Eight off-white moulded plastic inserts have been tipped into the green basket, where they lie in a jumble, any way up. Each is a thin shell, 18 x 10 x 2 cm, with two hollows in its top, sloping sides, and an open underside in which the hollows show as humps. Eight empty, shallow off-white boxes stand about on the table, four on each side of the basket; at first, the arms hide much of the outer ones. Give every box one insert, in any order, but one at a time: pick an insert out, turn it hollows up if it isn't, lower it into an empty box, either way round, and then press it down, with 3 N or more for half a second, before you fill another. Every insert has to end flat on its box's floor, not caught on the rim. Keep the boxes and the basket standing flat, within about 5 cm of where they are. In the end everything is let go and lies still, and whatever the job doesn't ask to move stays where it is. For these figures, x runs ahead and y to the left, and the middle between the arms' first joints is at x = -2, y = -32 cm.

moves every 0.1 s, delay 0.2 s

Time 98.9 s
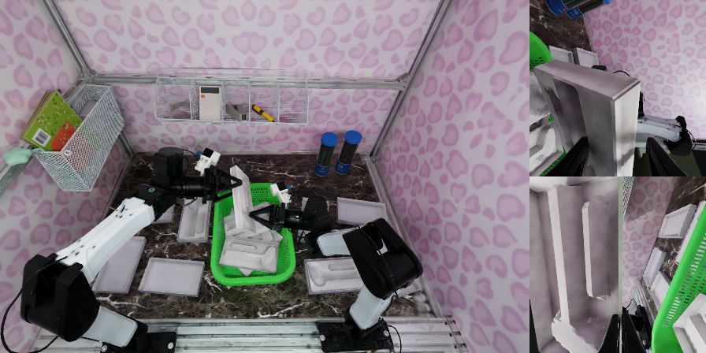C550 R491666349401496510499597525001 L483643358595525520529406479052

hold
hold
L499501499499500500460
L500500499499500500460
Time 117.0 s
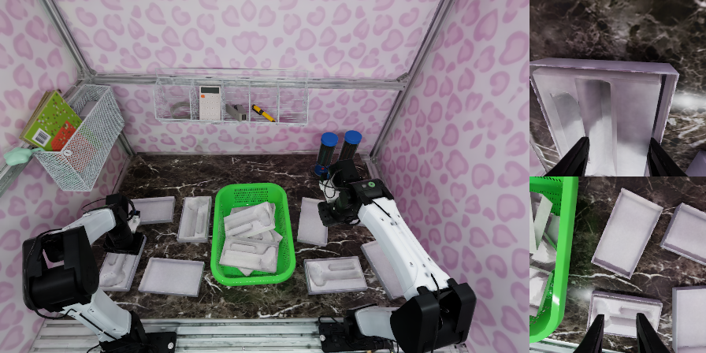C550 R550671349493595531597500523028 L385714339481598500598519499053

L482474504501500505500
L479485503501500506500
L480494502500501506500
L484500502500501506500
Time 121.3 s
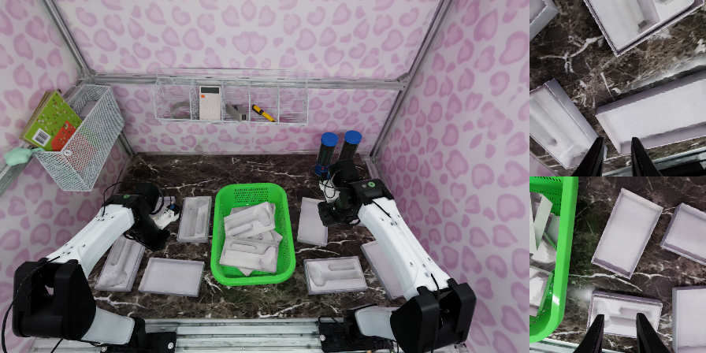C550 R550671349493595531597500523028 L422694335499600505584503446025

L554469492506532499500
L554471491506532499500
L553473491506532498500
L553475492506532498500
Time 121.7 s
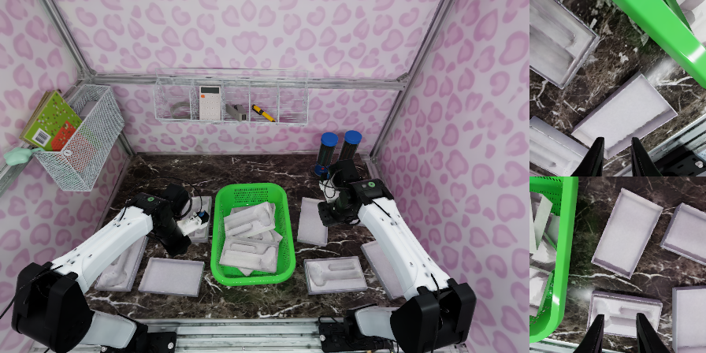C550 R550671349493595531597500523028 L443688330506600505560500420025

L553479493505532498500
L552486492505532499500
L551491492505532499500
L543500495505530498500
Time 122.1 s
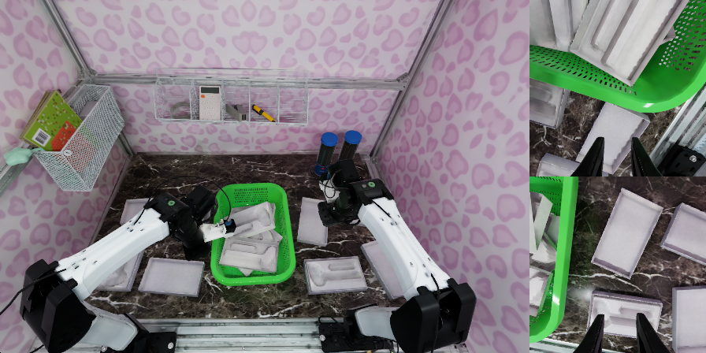C550 R550671349493595531597500523028 L462683326514599504531500405025

L537506500505529498500
L527513504505525498500
L522515507506523498500
L516513508507518498500
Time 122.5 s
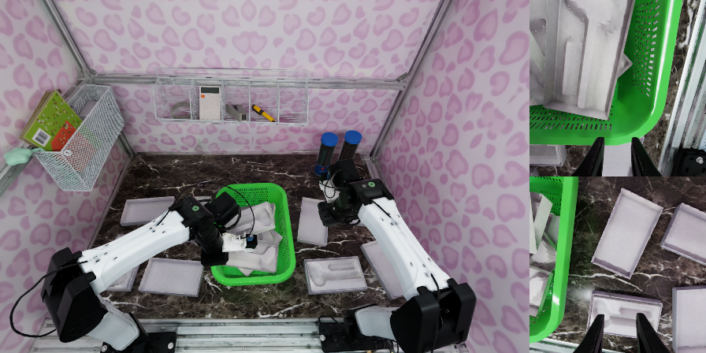C550 R550671349493595531597500523028 L473686322516599498503497400025

L511513507506515499500
L507508507505511500500
L505503507505507500500
L503500507505505501500
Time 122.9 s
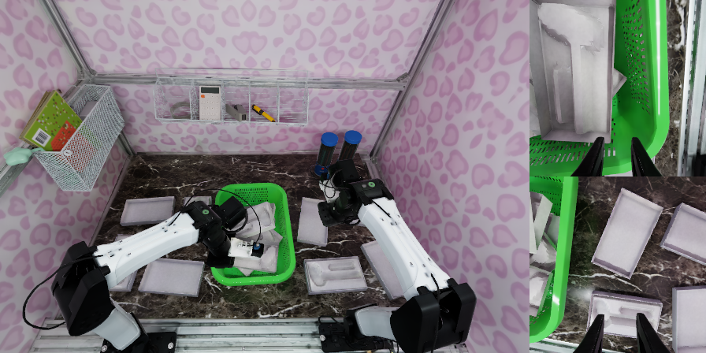C550 R550671349493595531597500523028 L477691322519598496489499401025

L502499506505504501500
L501500506505503502500
L501499506505503502500
L500500505504502502500
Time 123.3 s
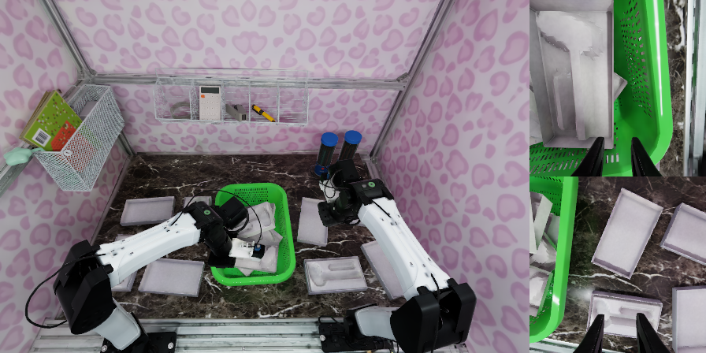C550 R550671349493595531597500523028 L478691322520598497487499401025

L499500505503501502500
L499499505
L500499504
L501498503
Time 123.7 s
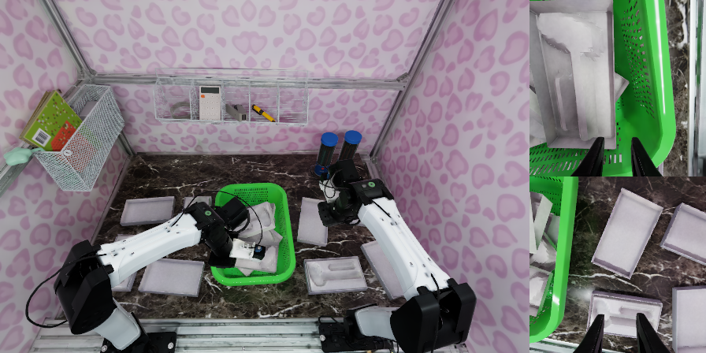C550 R550671349493595531597500523028 L478691323519598499485501401025

L501497502
L501497501
hold
hold
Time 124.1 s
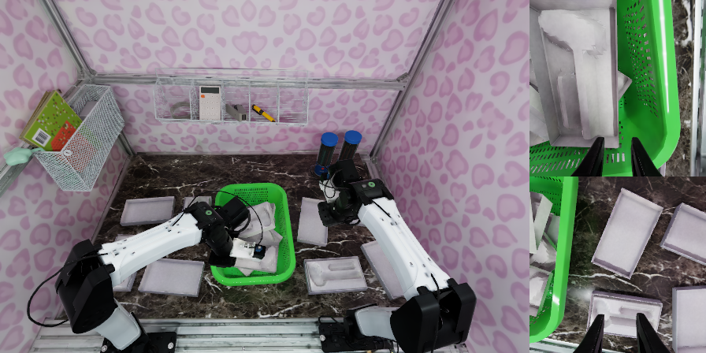C550 R550671349493595531597500523028 L478691324518598500485503401025

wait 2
L502511498500500498500
L503520496499500497500
L502522495499500497500
L503522495499500496500
L506520498500500495500
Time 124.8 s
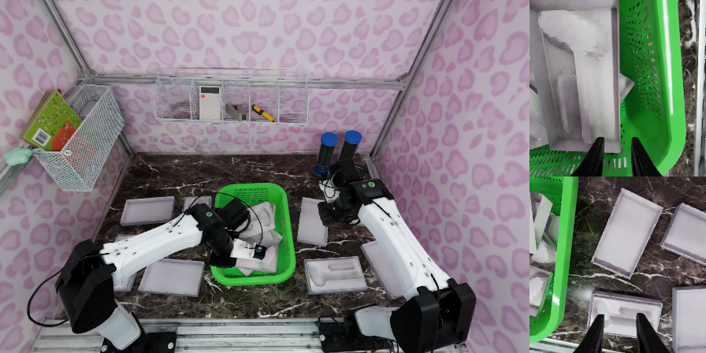C550 R550671349493595531597500523028 L477695323519598500485503401025

L506517498500500495500
L506515499501500495500
L505514499501500495500
L504514498500500496500
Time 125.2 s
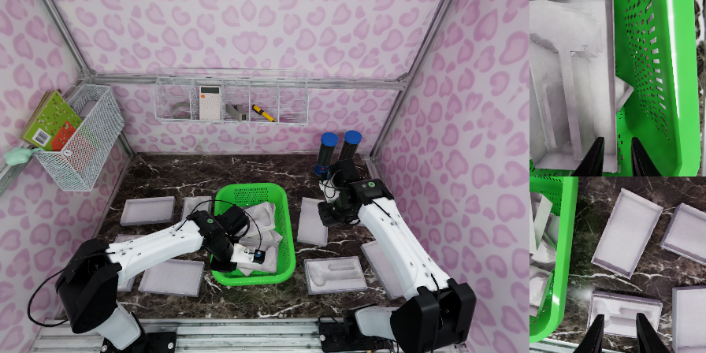C550 R550671349493595531597500523028 L478699323521598501484504401025

L504511498500500496500
L504510499501499496500
L503511499501499496500
L502512499501499497500
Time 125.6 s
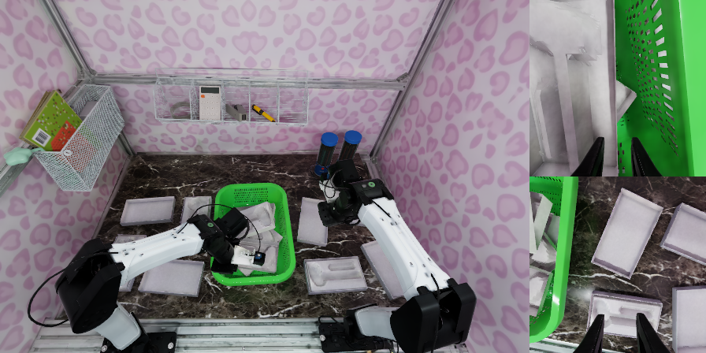C550 R550671349493595531597500523028 L479702324524597502484506401025

L503509499501499497500
L502506499
L501504498
L500504497
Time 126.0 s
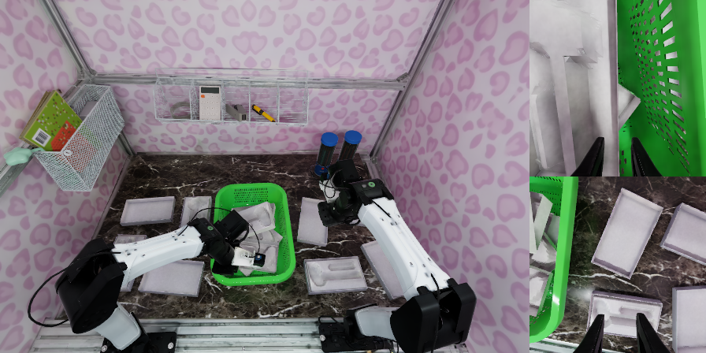C550 R550671349493595531597500523028 L480704324526597504485508402025

L499504496
L499504496
L499503496
L500501497
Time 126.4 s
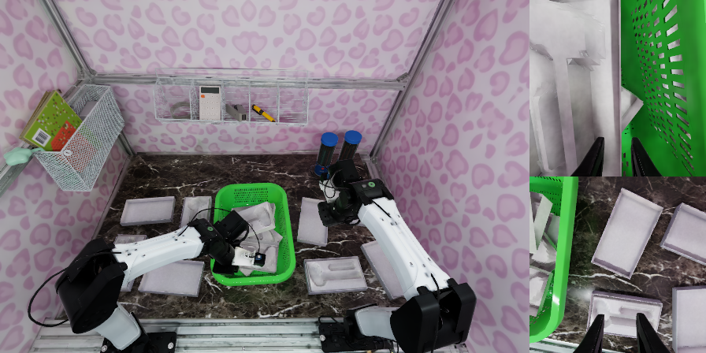C550 R550671349493595531597500523028 L480705324526597504485508401025

L501500498
hold
hold
hold
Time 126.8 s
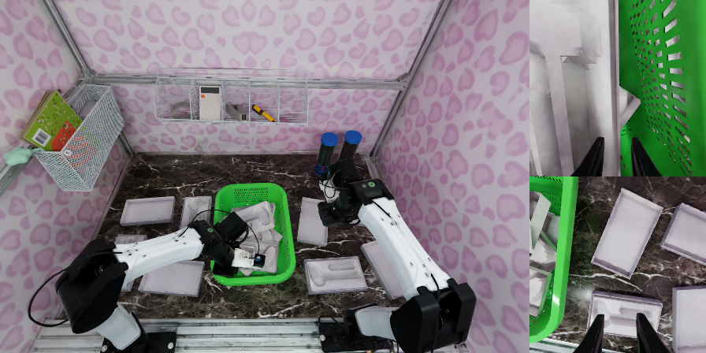C550 R550671349493595531597500523028 L480706324526596504486508401025

L500500500
L500502502
L500502502
L500502502
L500502502500500500474
L499502502500500500474
L499502501500500500491
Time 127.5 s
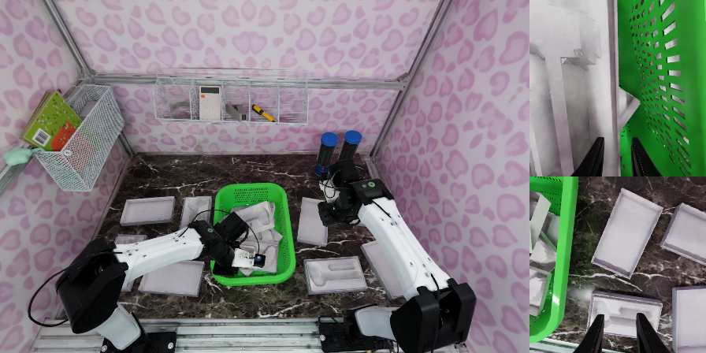C550 R550671349493595531597500523028 L480706324527596504486508401009

L499503500
L499503500
L499503500
L499503499
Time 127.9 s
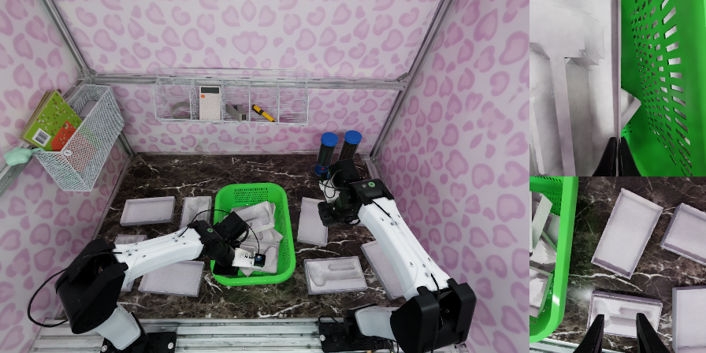C550 R550671349493595531597500523028 L480706324527596504486508401003

L499503499
L499503499
L498503499
L498503499
L498503498
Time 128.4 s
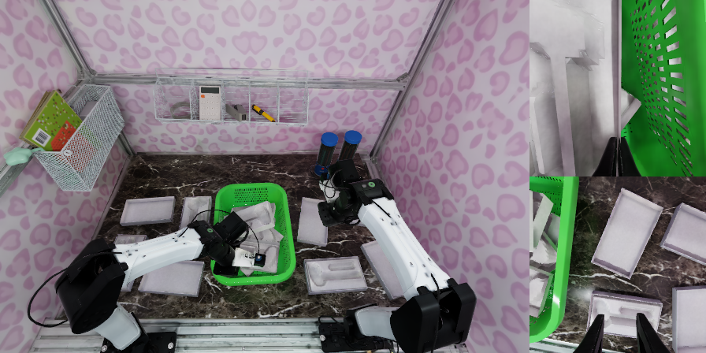C550 R550671349493595531597500523028 L481706324528596505486509401003

L498503498
L498503498
R499499501500500500526 L501497499499500500498
R497498501500500501526 L503491500499499498498
R494495501500501502514 L507478502499498495498
R491493502501501504500 L512466504499496492498
R487490502501502505500 L518446505499494486498
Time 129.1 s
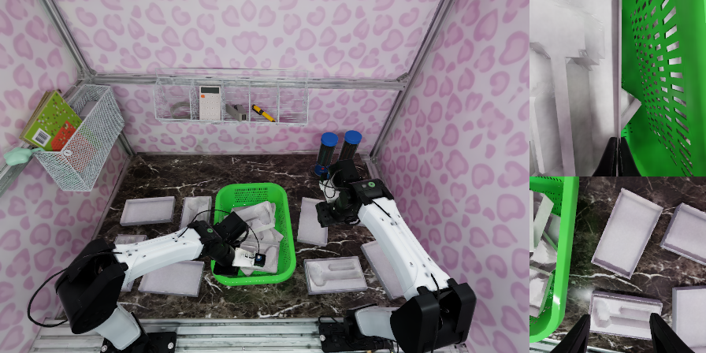C550 R550671349493595531597500522053 L481705324528596505486509401003

R484488503502502507500 L520431507499491482498
R480485503502502508500 L518416506497488477498
R479484503502503509500 L515409504495486475499
R476481503502503510500 L512415500490484473499
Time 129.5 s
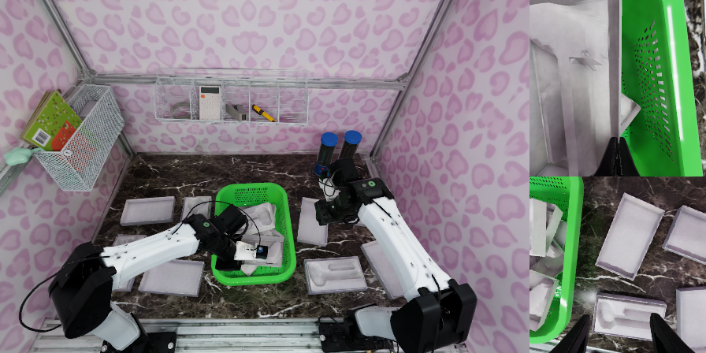C550 R548669349490594532598503520053 L485694325538592504491508401002

R474481503502504511500 L510423498487483473499
R471480503501504513500 L510438499483483473499
R469479503501504514500 L512447503481483472499
R467477504502505515500 L514453508480484471499
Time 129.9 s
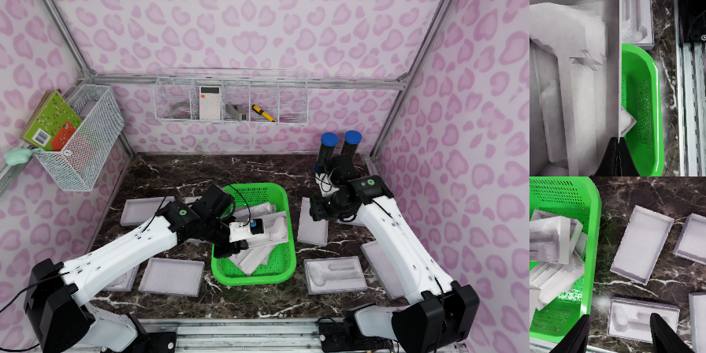C550 R541663350482591536598512518053 L489671326561579505510498401002

R465475505502505516500 L516456512481484469499
R463474506502505516500 L515460513480485470499
R463472508503506517500 L514462514480486470499
R463474508503506517500 L514461519480487470499
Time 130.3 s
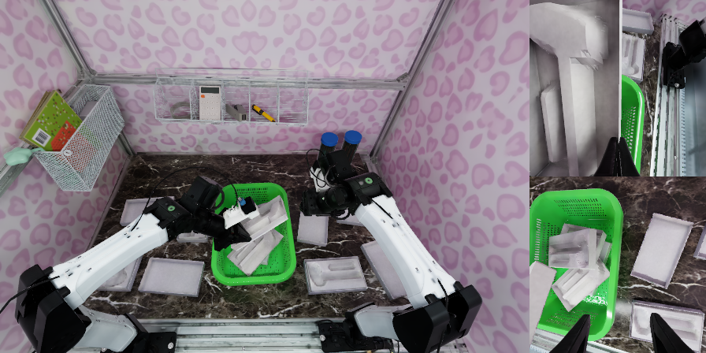C550 R532657351472588539596525514053 L492664329578563501525471407002

R465475508503506516500 L513463522480487471499
R466476509503505515500 L513465525480488472499
R467477510503505514500 L513470528480488473499
R469480510503504513500 L512474531480489475499
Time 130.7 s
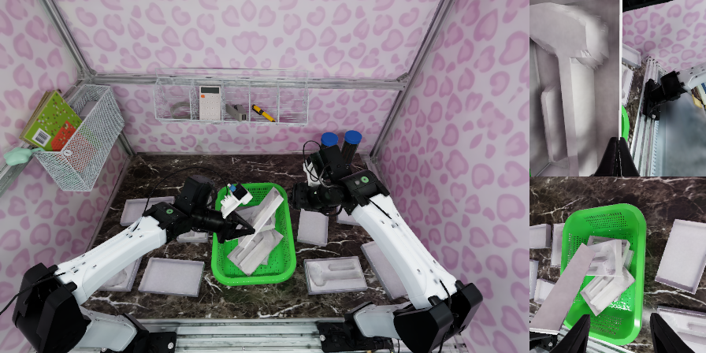C550 R523650352462582542592537510053 L494660334590543502528444422001

R471482509503504512500 L510477532480489477499
R473485509503503511500 L508475530482490478499
R474486509503503510500 L506473528484490479499
R476488509503502509500 L504473523487492481499
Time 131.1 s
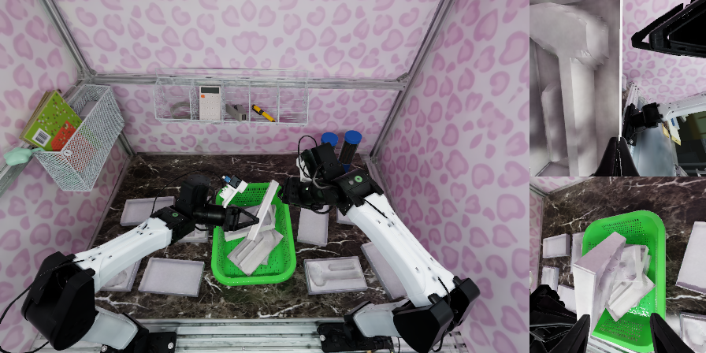C550 R516647353456578545589546507053 L497659342596526506524422443001

R478489508503502508500 L502474520489493484499
R482490508503502507500 L501476516493494487499
R484491507502501506500 L500479514495495489499
R487493506502501504500 L499482511499496492499
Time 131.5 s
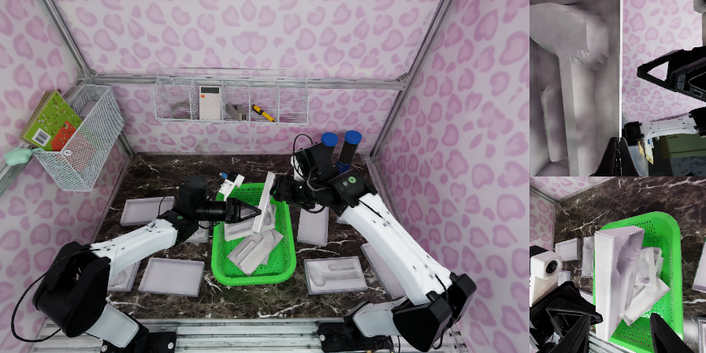C550 R511646354452575546586551506053 L498657347599514509517411458001

R489494505502500503500 L499486509501497494499
R491494505502500502500 L499487508502498496499
R492494505502500502500 L499489507503498497499
R493494505502499502500 L499490507503498497499
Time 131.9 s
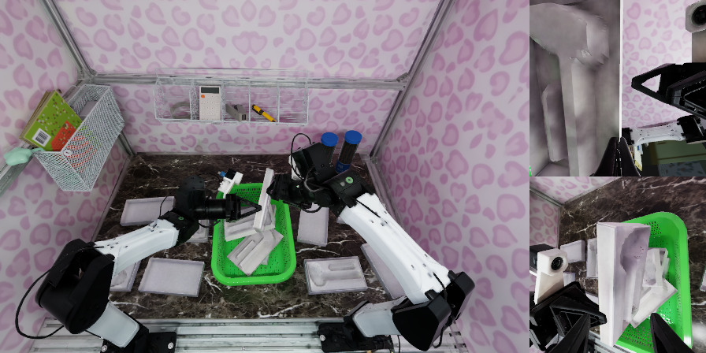C550 R509645354451574546585553505053 L498655348599510510513408462001

R493493504502499502500 L499489507504498497499
R494493503502499502500 L499490506504498498499
R495495502 L500493505503498499499
R497498501 L500494503
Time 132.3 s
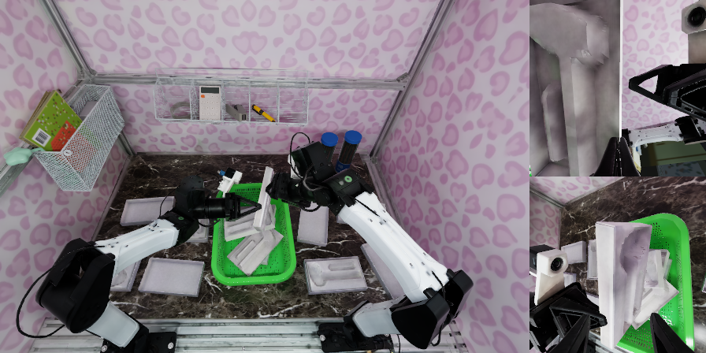C550 R508645355451573547584553506053 L498654349599508511512409461001

L500494503
L500495503
L500495502
L500497501
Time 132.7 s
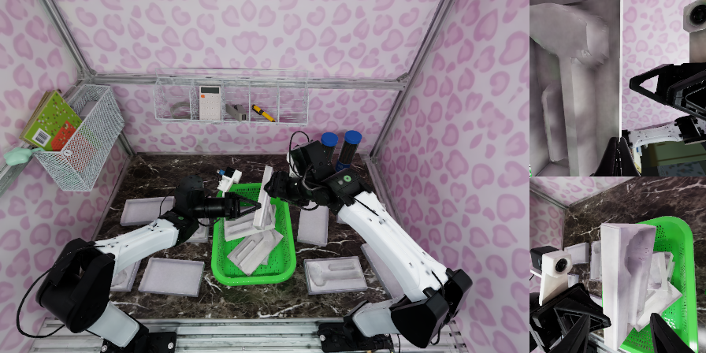C550 R508644355450572548584554506053 L498653349599508512512409461001

hold
hold
hold
R500505503499498504500
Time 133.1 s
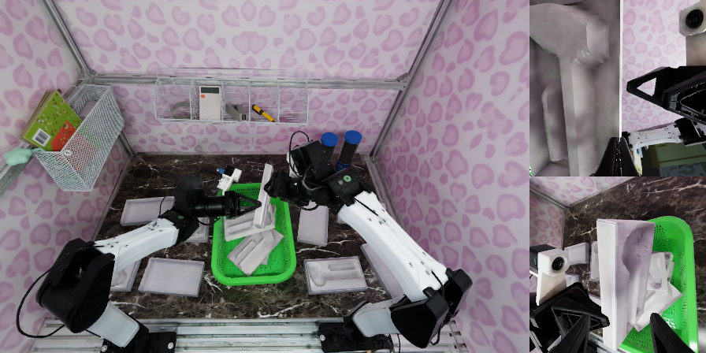C550 R508644355450572548584554506053 L498653349599507512512409460001

R499510507497496508500
R497514508496493512500
R498516508496491514500
R492515507499490514500
R487513506502490513500
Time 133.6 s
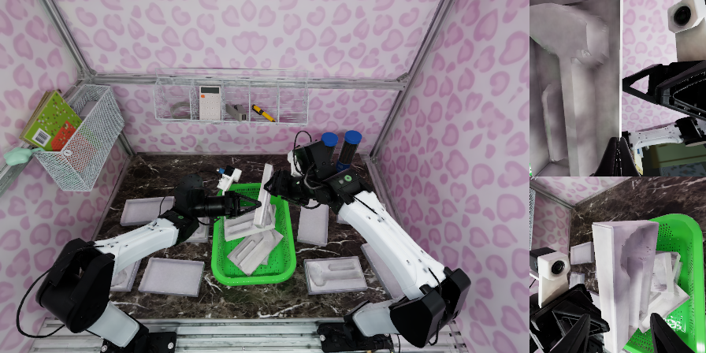C550 R508647358442569544578562506053 L498653349599507512512409460001

R488508504503492510500
R489504503504495506500
R490503504504497504500
R491506503504499502500
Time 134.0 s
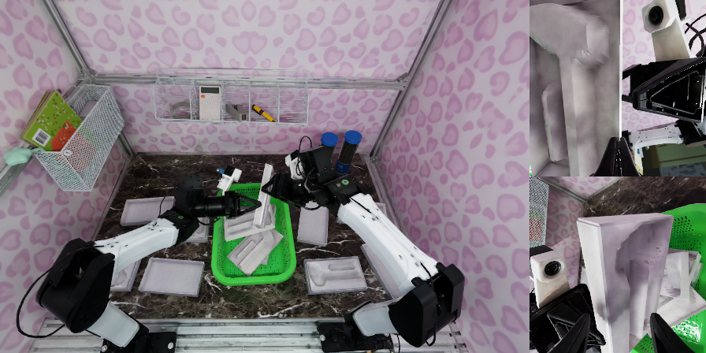C550 R504650359432562539571570512053 L498653349599507512512409460001

R492510501
R493510500
R495508503502502501500
R497508506502503501500
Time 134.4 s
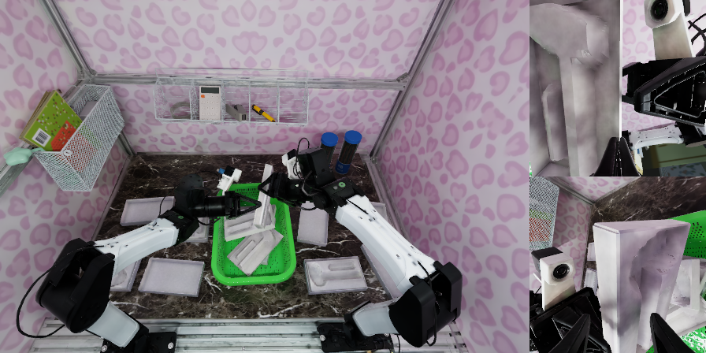C550 R501650360430559540569571515053 L498653349599508512512409460001

R497509508502503502500
R499507506502503501500
R499506504
R500507502
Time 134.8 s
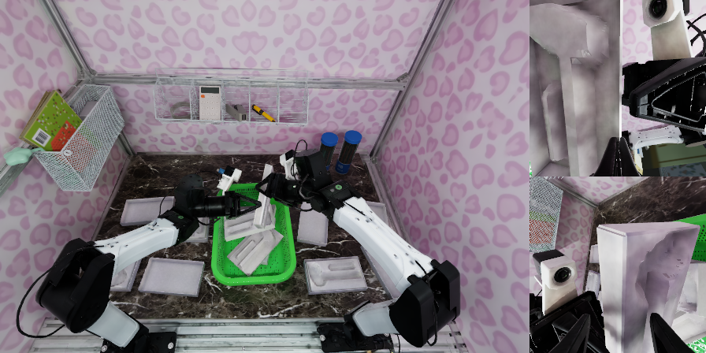C550 R500651361429556543567572516053 L498653349599508512512409460001

R501507501
R501507501
R501507500
R501507500
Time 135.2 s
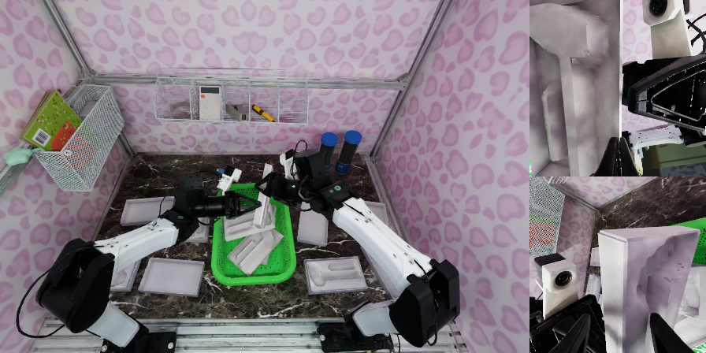C550 R500651362430555544567572516053 L498653350599508513512409460001

R501505499
R501502500
hold
hold
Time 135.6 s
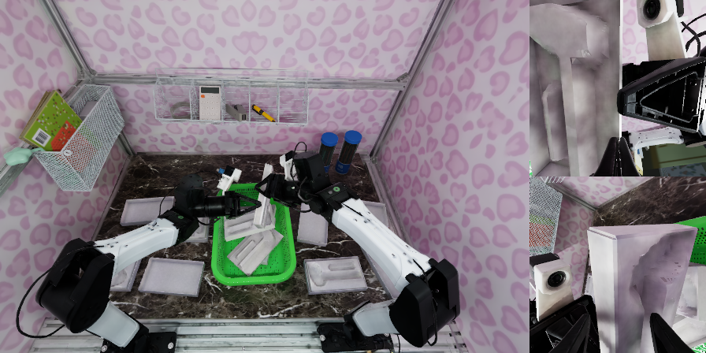C550 R500652362430556544568572515053 L498653350599508513512409460001

hold
R500500500500500500460
R500500500500500500460
R500500500500500500465
R500500499500499501466
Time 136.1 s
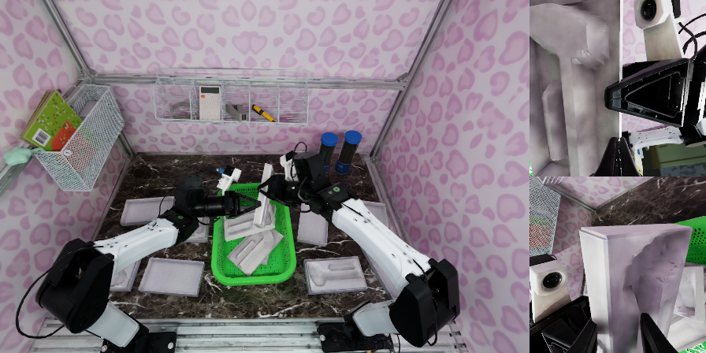C550 R500653362431557545568572515034 L498653350599507513512409460001

R500499499500499501466
R500499499500499501467
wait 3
R499499499
R498499498
R498499498
R498499498
hold
hold
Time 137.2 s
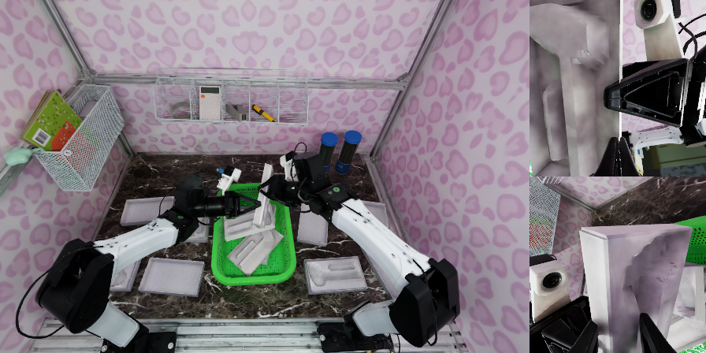C550 R500653362431556545568572515034 L498653350599508513512409460001

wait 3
L501500500500500499514
L501499500500501499506
hold
R503500503501502498490
R504500504501503498490 L501503500
R504500504501503498490 L501503500
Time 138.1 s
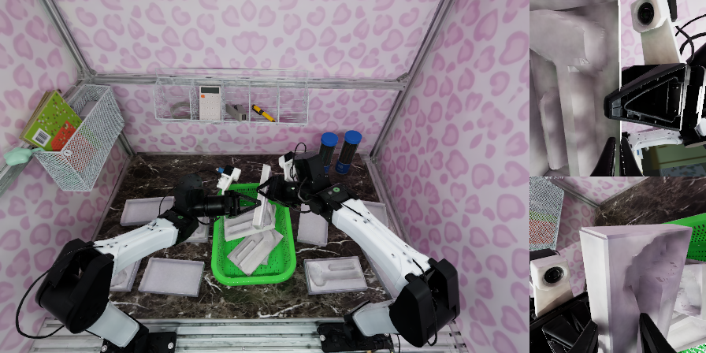C550 R499652361428555542566573516034 L498652350599507513511409460005

R504500504501503498490 L500503500
R503500503501502498490 L500503500
R503500502 L501503500
R502500502 L500503500
R502500502 L500502499
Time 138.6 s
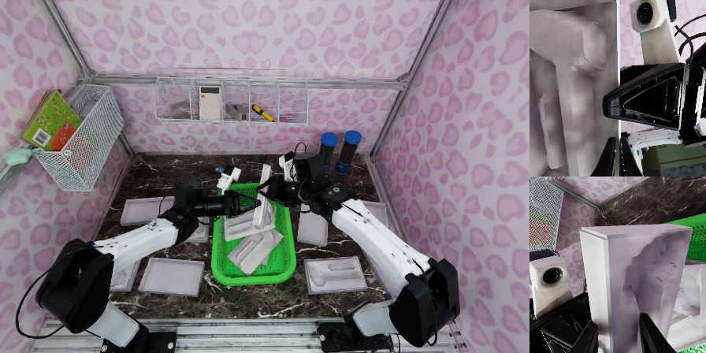C550 R499653361429556543567573516034 L498652350599507513511409459005

hold
hold
hold
L500501500500500500522
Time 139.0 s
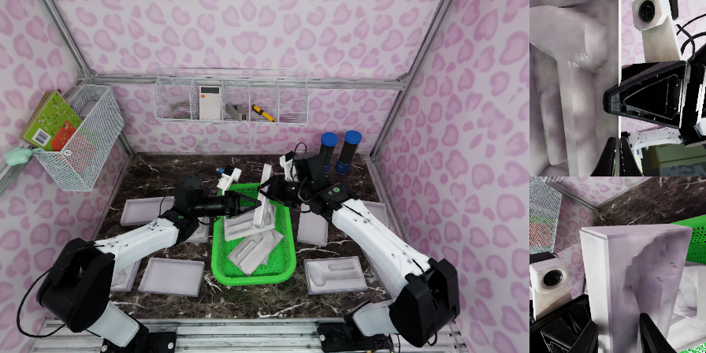C550 R500653362430556544567572515034 L498652350599507512511409460005

L500500500500500500522
L500501501500499501512
R499498499
R498498499 L500502501
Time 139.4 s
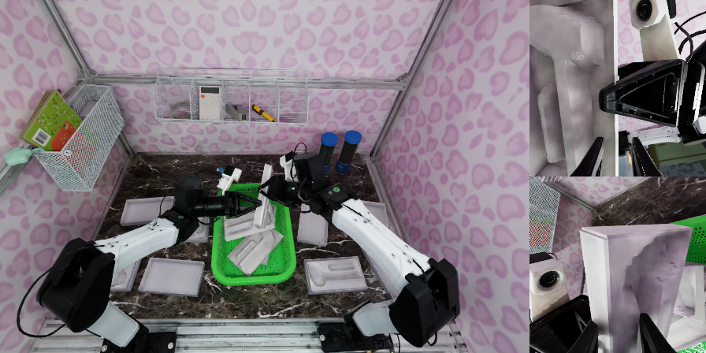C550 R500653362431557544568571515034 L498652349599506511511409459026

R498498499
R503499500 L492501502
R508499500 L485500502
R518504497499500497490 L479501501500498502500
R527508494498499494490 L477501498500498504500
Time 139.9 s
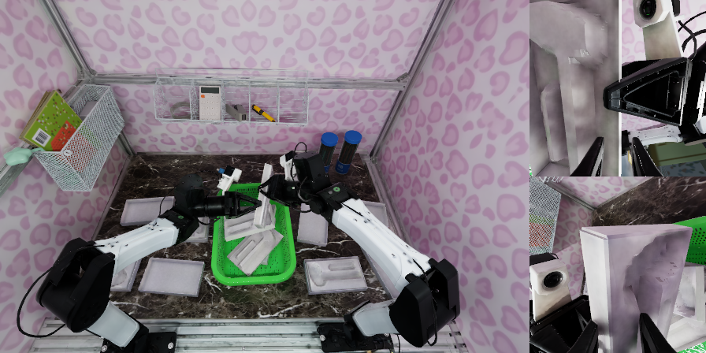C550 R500653362431557545568571516034 L497653350599507512512409460026

R539515488496498489490 L479504492500499507500
R547520483494496485490 L481507490500498510500
R557528478492494480490 L479513490500498514500
R564533474491493477490 L477515491499496517500
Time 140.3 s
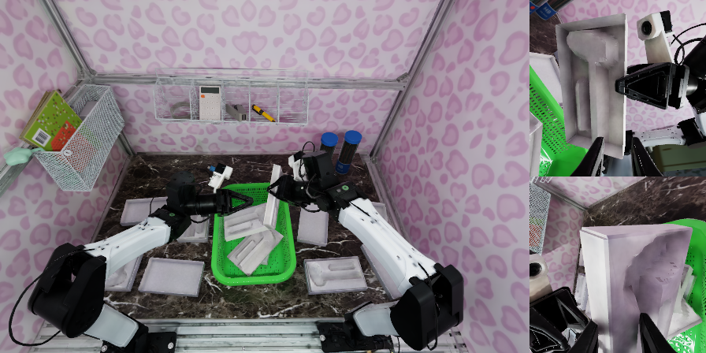C550 R511655362437563545575565513034 L491653351598512516518410459026

R568536469489491475490 L474515493500495519500
R568538465488490474490 L473513494501494520500
R569540463487490473490 L469515493501494522500
R569541461487490473490 L466518492500494525500
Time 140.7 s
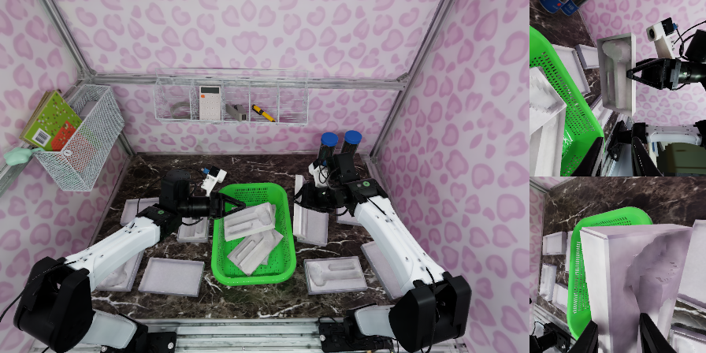C550 R532664357452580537587548511034 L484657350594528520534415460026

R570542460486489473490 L461519491499493528500
R571545458484489473490 L457520489499493530500
R572544457483489473490 L451521487499493533500
R572543458483489474490 L447522486498493535500
